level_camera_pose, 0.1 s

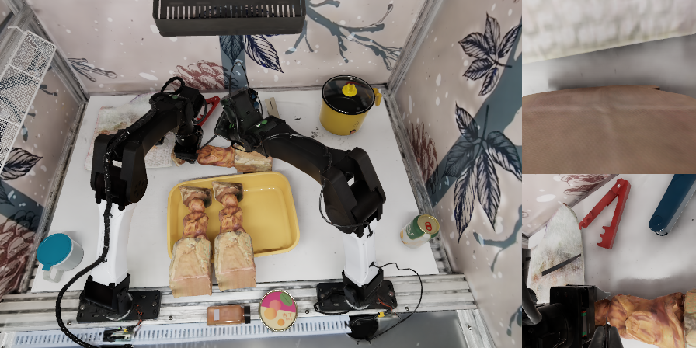R -99 718 571, -45 66 61, 79 61 -7, 1. L -213 853 572, 1 100 7, 10 -7 99, 52. Camera 883, 1 86 50, 100 -1 0
R475680393455566561579561493001 L447713393501600507510493599052

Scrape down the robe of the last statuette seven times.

R485680391456568559581558493000 L447713393501600508510492599011
